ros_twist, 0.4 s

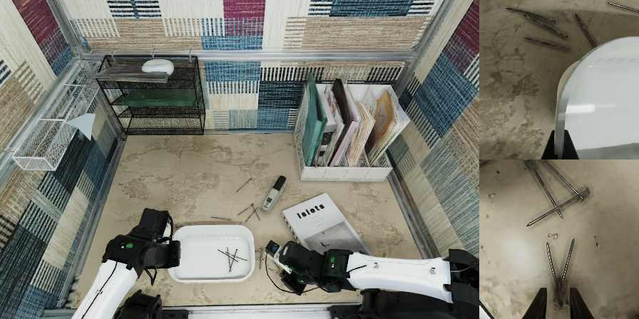R 124 -84 32, 26 32 -91, 79 -61 1, 24. L 158 251 101, 28 -15 -95, -1 -99 15, 4. Camera -112 62 886, 62 -2 -78, -2 -100 0

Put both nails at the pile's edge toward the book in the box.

right_twist: {linear: {x: -0.001, y: -0.002, z: -0.033}, angular: {x: -0.01, y: 0.00, z: 0.00}}
right_gripper: {position: 0.024}
left_twist: {linear: {x: 0.000, y: 0.000, z: 0.000}, angular: {x: 0.00, y: 0.00, z: 0.00}}
left_gripper: {position: 0.000}
